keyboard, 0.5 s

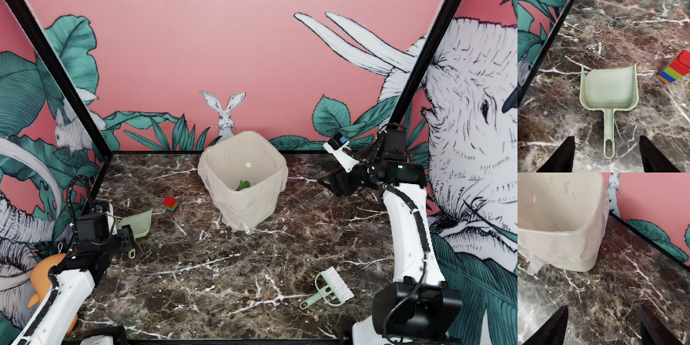R 194 608 493, -54 63 55, 70 -2 71, 66. L -413 786 399, -19 72 67, 96 0 27, 60. Camera 912, 0 78 63, 100 0 0

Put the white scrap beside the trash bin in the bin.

-
